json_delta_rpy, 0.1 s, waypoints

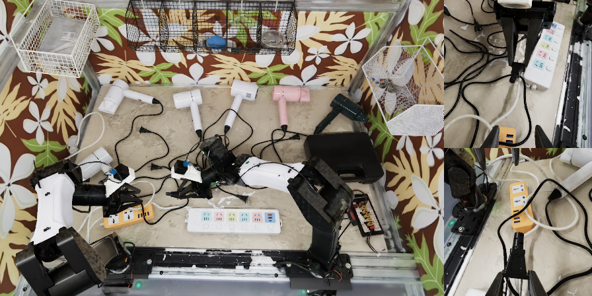R 188 119 110, -29 82 -49, 95 19 -23, 24. L 154 240 164, 20 -79 -58, -91 -36 18, 36. Camera -119 -17 898, 52 2 -86, 2 -100 -1

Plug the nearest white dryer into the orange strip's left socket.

{"right": {"position": {"x": -6.4, "y": 21.6, "z": 14.1}, "rotation": {"roll": 10.6, "pitch": 3.5, "yaw": 6.6}, "grip": 0.00}, "left": {"position": {"x": 10.2, "y": -25.3, "z": -0.6}, "rotation": {"roll": -5.9, "pitch": 0.3, "yaw": 1.6}}}
